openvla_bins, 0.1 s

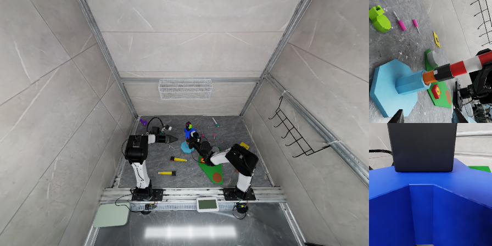R 29 98 868, -60 -62 51, 80 -45 39, 20. L -71 137 929, 97 6 22, 23 -21 -95, 48. Camera 910, 0 -65 -76

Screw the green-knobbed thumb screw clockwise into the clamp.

128 128 128 128 128 128 0 128 128 128 128 128 128 128
